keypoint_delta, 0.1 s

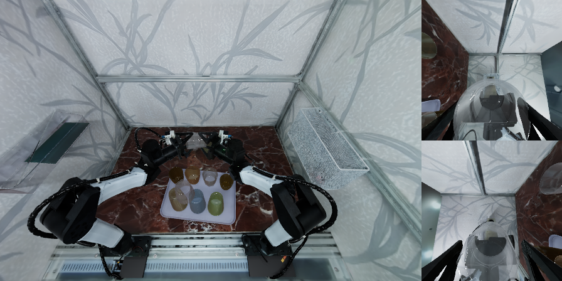R -42 532 438, -81 0 58, 0 100 0, 94. L -91 528 437, 80 -1 60, -1 -100 0, 83. Camera 799, 0 77 64, 100 0 0

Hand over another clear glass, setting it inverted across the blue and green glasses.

R499497502499496499499505500 L500500500500513500500486500
